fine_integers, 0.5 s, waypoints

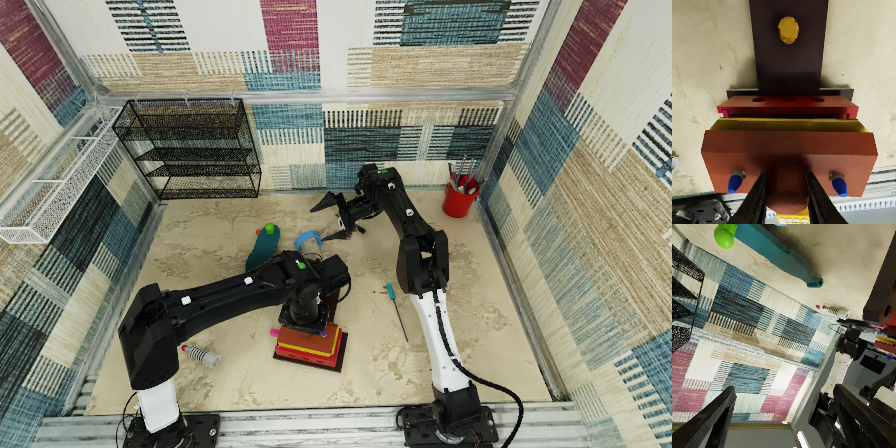R 448 -27 186, -21 93 -30, -86 -33 -40, 82. L 189 6 120, 0 1 -100, -24 -97 -1, 30. Camera -122 -65 881, 63 0 -77, -3 -100 -2
44828,-2697,18550,-17828,8728,9151,8200,18901,553,11983,-31030,3842,20,3000

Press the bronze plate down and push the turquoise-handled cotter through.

43186,-4254,18550,-20029,6963,5857,8100,18896,353,15583,-31113,3779,8,4500
